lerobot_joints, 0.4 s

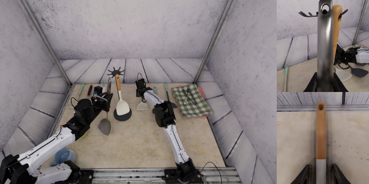R joints 23 153 131 -30 14 17, 621 -92 22, 67 -1 -74, -1 -100 1, 35. L joints -31 65 45 14 -5 0, 351 108 314, 89 -45 -7, -45 -89 -2, 22. Camera -148 -54 891, 67 0 -74, -1 -100 0
{"right_j1.pos": 23.2, "right_j2.pos": 152.9, "right_j3.pos": 131.1, "right_j4.pos": -30.3, "right_j5.pos": 14.0, "right_j6.pos": 17.4, "right_grip.pos": 39, "left_j1.pos": -31.3, "left_j2.pos": 65.3, "left_j3.pos": 45.4, "left_j4.pos": 14.4, "left_j5.pos": -4.8, "left_j6.pos": 0.3, "left_grip.pos": 25}

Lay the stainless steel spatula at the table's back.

{"right_j1.pos": 23.2, "right_j2.pos": 152.9, "right_j3.pos": 131.1, "right_j4.pos": -30.3, "right_j5.pos": 14.0, "right_j6.pos": 17.4, "right_grip.pos": 40, "left_j1.pos": -32.0, "left_j2.pos": 62.8, "left_j3.pos": 44.5, "left_j4.pos": 15.4, "left_j5.pos": -5.9, "left_j6.pos": -0.1, "left_grip.pos": 0}
